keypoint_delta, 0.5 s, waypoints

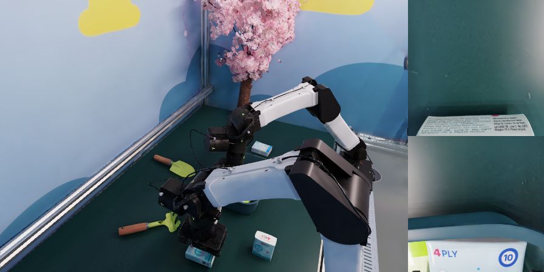R 83 601 587, -11 97 -19, -84 1 55, 76. L -1 616 393, 2 99 14, 93 3 -37, 65. Camera 651, 0 56 83, 100 0 0

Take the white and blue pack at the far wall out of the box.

R503501499472500520528499483 L502515499528497486488505502
